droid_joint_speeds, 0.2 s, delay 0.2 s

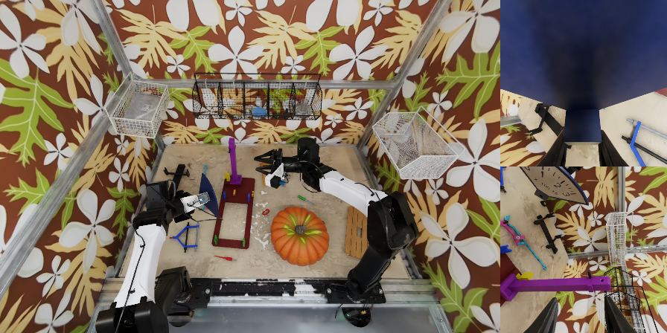R joints 27 101 73 13 -51 -90, 378 34 280, 18 97 -18, 24 13 96, 45. L joints 11 55 42 -36 24 77, 277 287 178, 65 -29 -70, -76 -33 -56, 30. Camera -118 66 881, 63 0 -78, 0 -100 0

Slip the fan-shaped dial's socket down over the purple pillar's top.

[0.12, 0.17, 0.16, 0.10, 0.04, 0.02, 0.51, -0.08, 0.11, -0.12, 0.67, 0.41, 0.11, 1.00]
